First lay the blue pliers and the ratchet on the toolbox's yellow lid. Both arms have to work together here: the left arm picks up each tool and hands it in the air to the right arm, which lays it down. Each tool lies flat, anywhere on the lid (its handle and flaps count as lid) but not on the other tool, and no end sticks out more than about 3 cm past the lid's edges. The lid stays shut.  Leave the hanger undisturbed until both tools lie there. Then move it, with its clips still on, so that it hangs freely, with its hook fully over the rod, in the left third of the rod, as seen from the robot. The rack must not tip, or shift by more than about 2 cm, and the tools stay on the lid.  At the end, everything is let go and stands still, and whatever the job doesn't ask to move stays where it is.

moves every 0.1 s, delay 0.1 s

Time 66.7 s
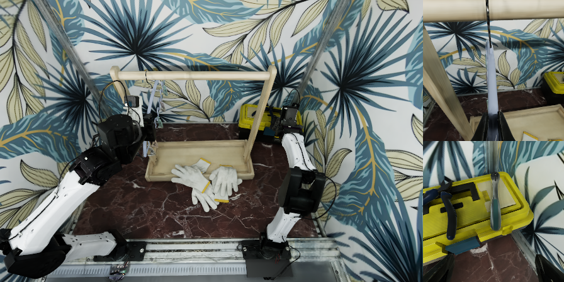C551 R595660407542560568587496451089 L449608365507520598600501492011

R500487492 L495493497
R500486492 L495493497
R500487493 L495494497
R500492496 L496494497
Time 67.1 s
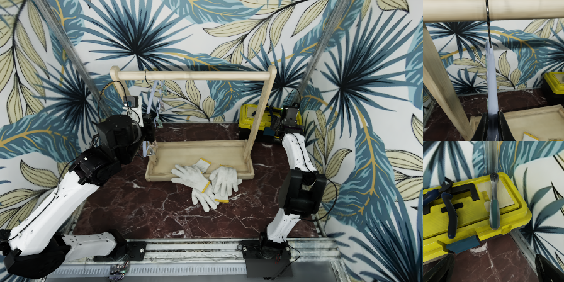C551 R595656406542558569587496450089 L447608364507519598600502493011

R500499498 L498494497
R500504500 L500494498
R500505500 L501495499
R500503501 L501495500
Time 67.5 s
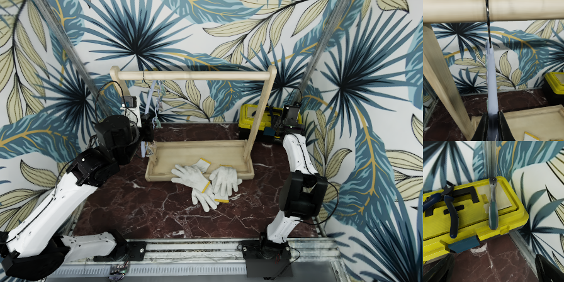C551 R595656405543558569587496450089 L447608364506519598600501493011

R500503501 L501495500
R500502501 L501495500
R500502501 L501495500
R500502501 L500495500
R500502501 L500495500
R500502501 L500496500
L500496500
L500496500
L500497500
L500497500
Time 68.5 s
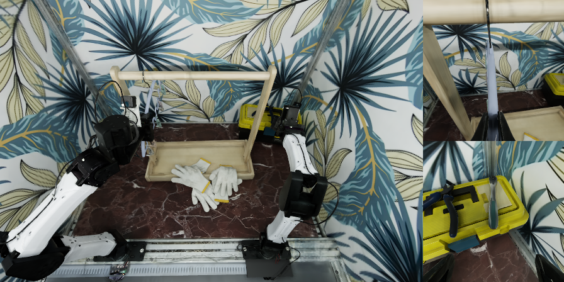C551 R595656405543558569587496450089 L447607364507518598600501493011

L500498500
L500498499
hold
hold
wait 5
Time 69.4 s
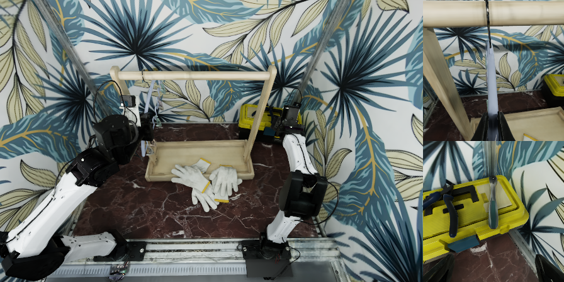C551 R595657405543558569587496450089 L447607364507518598600500493011

hold
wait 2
L500500500499500500535
L500501500499500500535
L501502500499500501526
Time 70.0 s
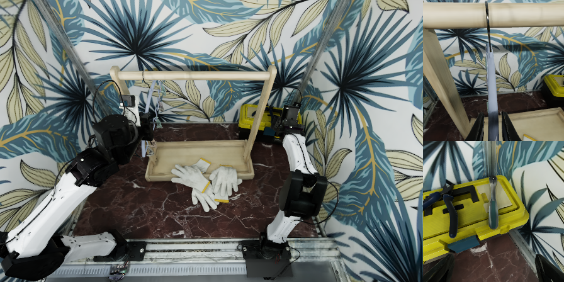C551 R595657405543558569587496450089 L447605364507516598600499493044

L502508501
L502510502497500502500
L501510503497500502500
L501510503497500502500
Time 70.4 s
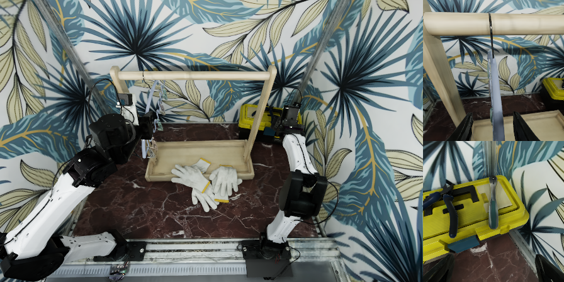C551 R595657405543558569587496450089 L446604363507516599600498493045

L502509499497500502505
L502508496497500502505
L501504490498500502513
L499500483499500502511
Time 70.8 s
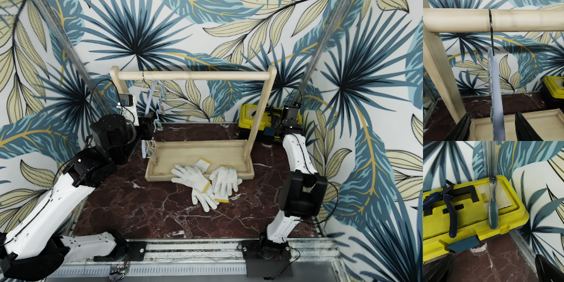C551 R595657405543558569587496450089 L447605363506518598600500494054

L497496478499500501517
L493493476500499500511
L492494482500498500506
L492494485500498500511
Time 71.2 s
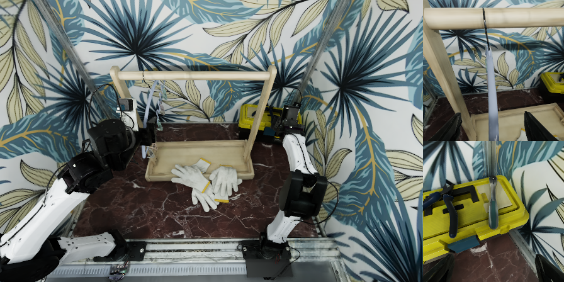C551 R595657405543558569587496450089 L447605356508518598600501492073

L493494486500498500511
L494493486500498500506
L494492487
L493492488501498499507
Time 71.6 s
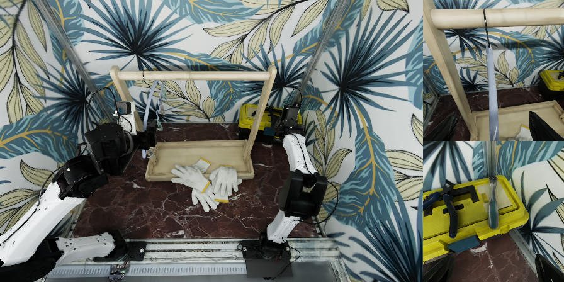C551 R595657405543558569587496450089 L447604353507519598600501492081

L493493489501498499507
L494493488
L494493491
L494493492
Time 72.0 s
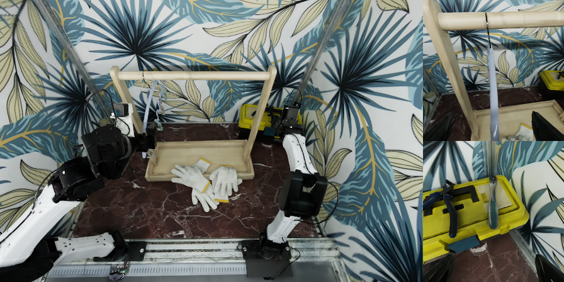C551 R595657405543558569587496450089 L447603350507519598600501493087

L494494493
L495494494
L495495495
L495495497
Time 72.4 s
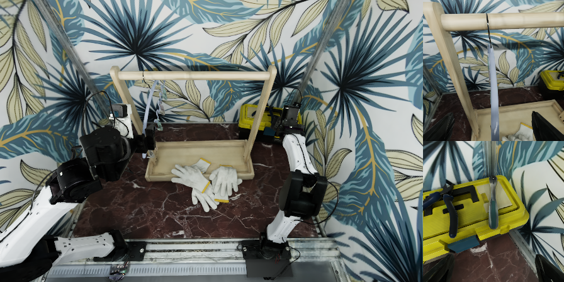C551 R595657405543558569587496450089 L446603350506519598600501494087

L496495497
L496495497
L497496497
L498497498
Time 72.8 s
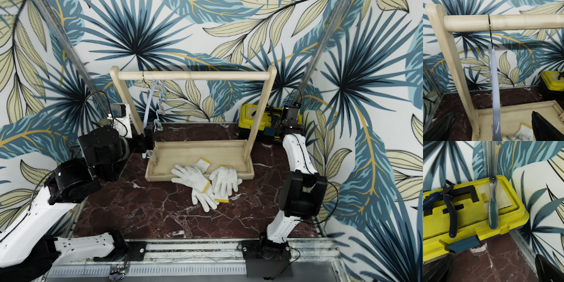C551 R595657405543558569587496450089 L445602349506518598600501494087

hold
hold
hold
hold
